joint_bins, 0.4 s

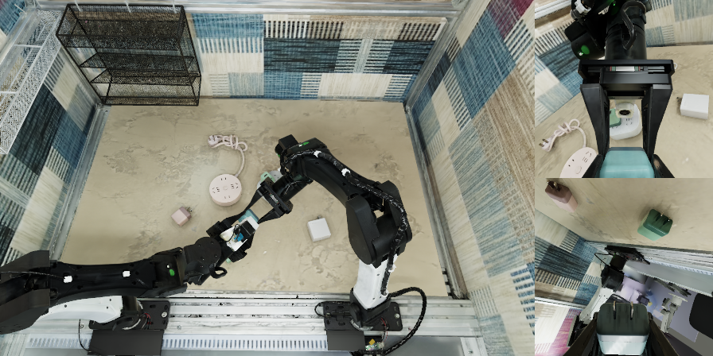R joints 29 107 81 -68 -59 57, 227 -18 156, -45 73 -51, -65 -66 -38, 39. L joints -71 71 27 25 -32 14, 201 -4 174, 76 -58 -30, -65 -65 -38, 39. Camera -94 -49 938, 48 0 -88, 0 -100 1

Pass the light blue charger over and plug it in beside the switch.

128 128 128 128 128 128 171 128 129 127 131 128 128 0
